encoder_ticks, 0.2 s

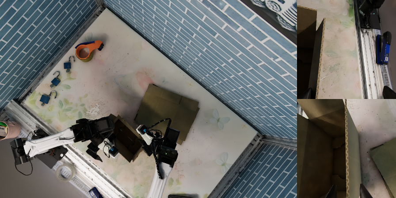R joints 19 119 108 -76 -43 -58, 350 -63 166, -19 66 -72, 94 -8 -32, 27. L joints -33 95 81 -67 47 48, 201 25 192, -32 -66 -68, -93 7 37, 89. Camera 445 -27 1355, 6 5 -100, 62 -79 0
2269,3398,3274,1184,1556,1385,27,1668,3129,2966,1283,2578,2598,89

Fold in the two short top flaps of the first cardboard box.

2261,3403,3336,1119,1586,1364,28,1683,3159,3027,1202,2578,2636,90
